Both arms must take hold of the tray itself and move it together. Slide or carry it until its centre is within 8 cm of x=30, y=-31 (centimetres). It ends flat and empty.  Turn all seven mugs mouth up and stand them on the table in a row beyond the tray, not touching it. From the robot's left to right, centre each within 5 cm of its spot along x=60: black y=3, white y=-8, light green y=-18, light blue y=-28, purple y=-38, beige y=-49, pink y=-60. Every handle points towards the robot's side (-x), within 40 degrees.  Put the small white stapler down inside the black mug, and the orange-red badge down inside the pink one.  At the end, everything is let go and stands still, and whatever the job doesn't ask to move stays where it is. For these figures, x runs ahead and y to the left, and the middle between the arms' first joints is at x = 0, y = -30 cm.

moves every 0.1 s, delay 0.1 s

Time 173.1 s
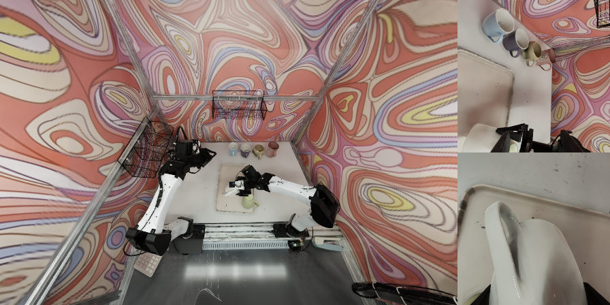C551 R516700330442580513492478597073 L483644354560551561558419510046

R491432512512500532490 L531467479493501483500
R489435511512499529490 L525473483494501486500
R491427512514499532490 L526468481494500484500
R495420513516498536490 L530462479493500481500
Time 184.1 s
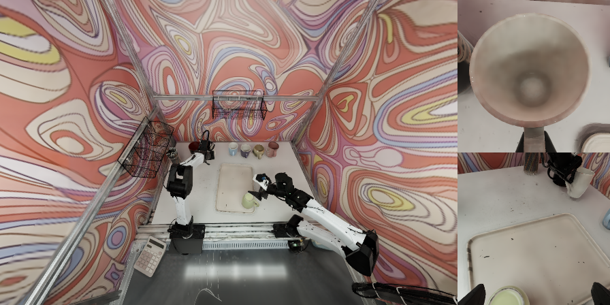C551 R538678325424548543544490589092 L466707403506578562600491502013

R519554470482499483500 L490488527512501506490
R518550472483498484500 L493487522511501504490
R518547471484497485500 L495490520510501502490
R517544472484497486500 L495495516508501502490
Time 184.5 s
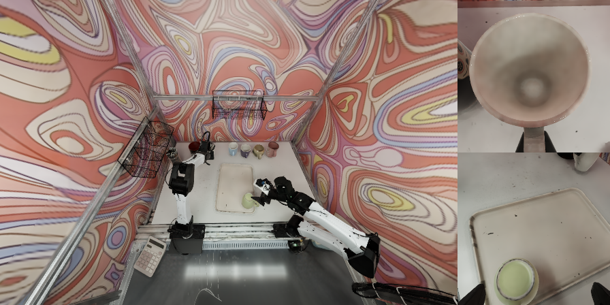C551 R542685321430559541545492589092 L465710408502576565600497500013

R515542473485497487500 L494498513506500502490
R513540475486497488500 L494499511505500502490
R511538477487497489500 L494497510505500501490
R510536478487497490500 L494496509505500501490
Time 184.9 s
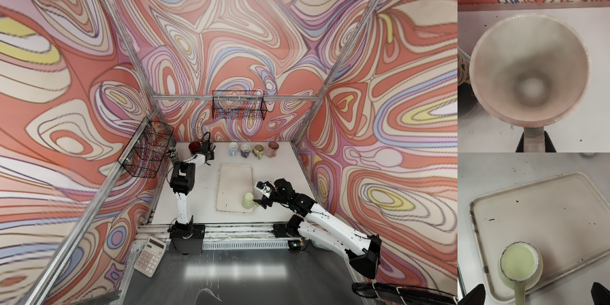C551 R545688318435565539546492589092 L465712409501574567600498500013

R509534479487496491500 L494498508505500501490
R510534479487496491500 L494501507504500501490
R510533479487496491500 L494502507504500501490
R509531480488496492500 L494501506
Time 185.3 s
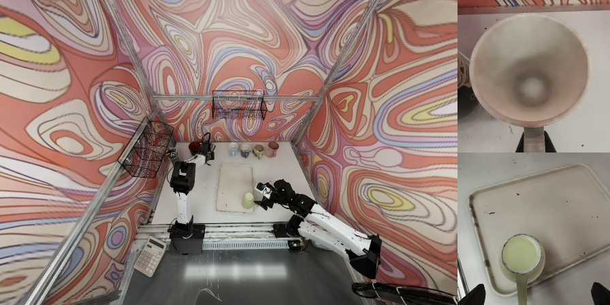C551 R546690316437567538546493589092 L465712410501573569600498500013

R507530482489496493500 L495501504
R506529482489496493500 L494501503
R506528483489496493500 L494501503
R505528483489496493500 L495500503
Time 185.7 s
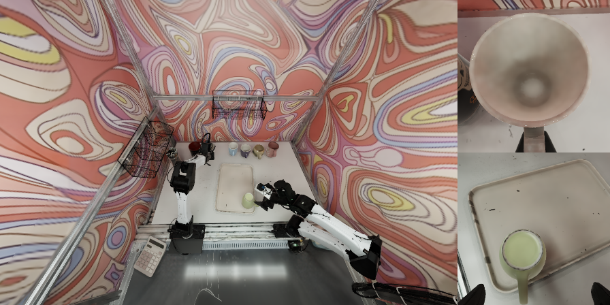C551 R547691316437568538546493589092 L465713411501572570600498500013

R504522484491496495500 L495500502
R502515488493497497500 L495500502
R500508492496497499500 L496500501
R499503496 L497500501
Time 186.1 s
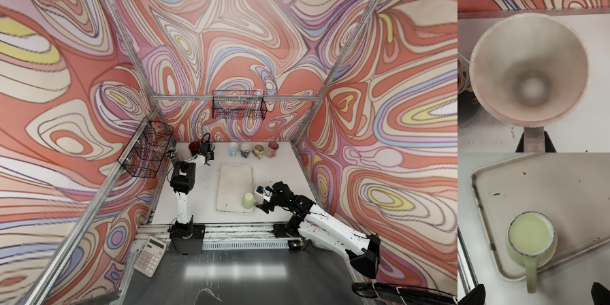C551 R549697312440574532544497590092 L464713411501571570600499500013

R499501498
hold
hold
hold
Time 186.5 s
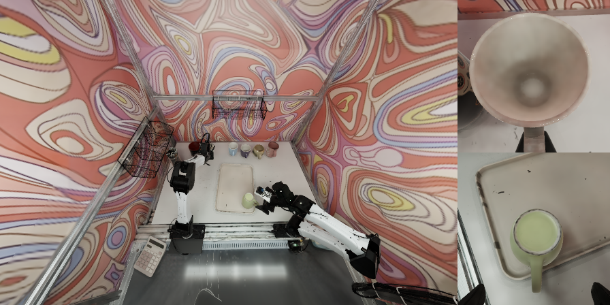C551 R548697311440574529543499590092 L463713412500571570600499500013

hold
R496504503 L501500500500500500534
R492509505 L501500500500500500534
R484519510 L501501499499500500525
R476524515 L500504496497500500500
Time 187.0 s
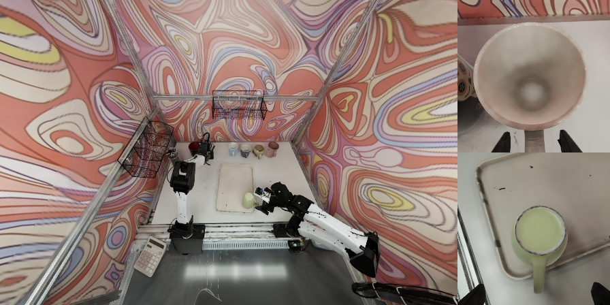C551 R547701311441576527541500591092 L463712413501569572600499500045

R479515516503503502500 L500505495497500500500
R476512521505504504500 L500499492497500500500
R472511524506505505500 L500494489497500500500
R475510522506504505500 L500492489
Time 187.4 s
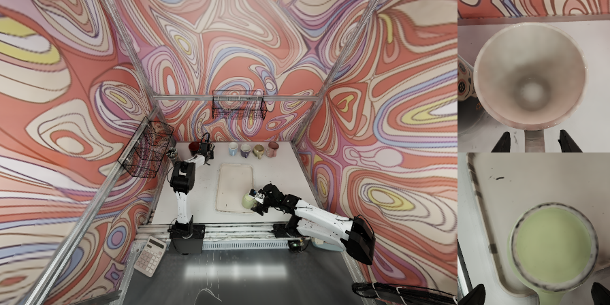C551 R542711312443579523539501592092 L463712412501570572600499500045

R478509519505504505500 L500478482
R481503519506505506500 L501464476
R482499517506504506500 L501460477
R487497514505504505500 L502461480
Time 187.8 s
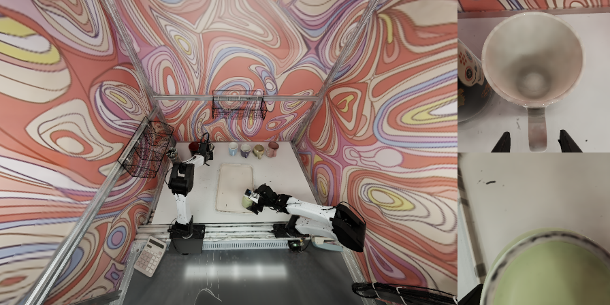C551 R537717315443579524540501592092 L462708408500571570600499500045

R492494511505503504500 L501471480
R495492510504503503500 L501486482497500500500
R497494508503503502500 L501494485497500500500
R497495507503503502460 L502497489
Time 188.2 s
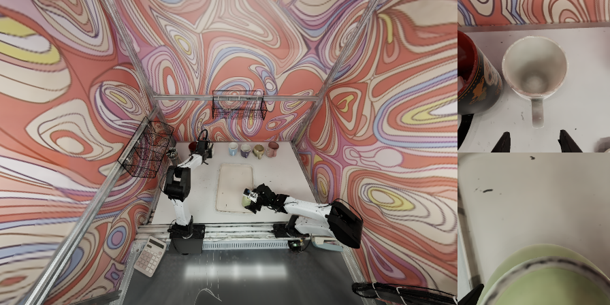C551 R535717316441577526540500591092 L462699405500570572600499500045

R497495507503503502460 L502497491
R497495505502502502460 L502495493
R497495505502502502460 L503494493
R497495505502501502460 L503494494
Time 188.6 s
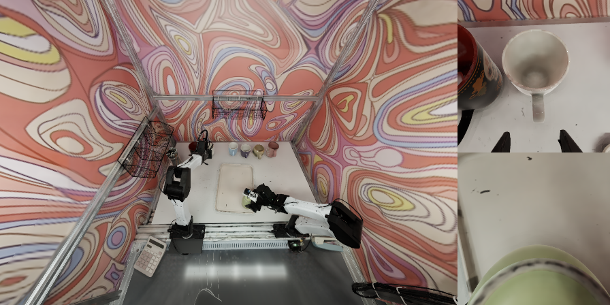C551 R535717317442577527542500591080 L462700404500571570600500500045

R498490504 L505489491500500497500
R498485502 L506487487501500494500
R498470503501500503490 L510477475502501487500
R497456504500501504490 L516467465503502480500
